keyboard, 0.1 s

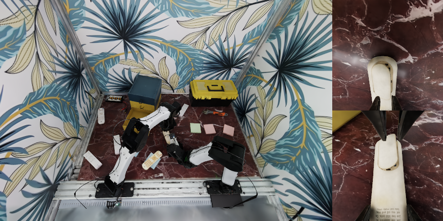R 80 886 380, -27 61 75, 94 -2 35, 43. L 54 839 461, 4 100 1, 93 -4 36, 14. Camera 901, 4 80 60, 100 -5 0

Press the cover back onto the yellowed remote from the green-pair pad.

R> x43 L> x1
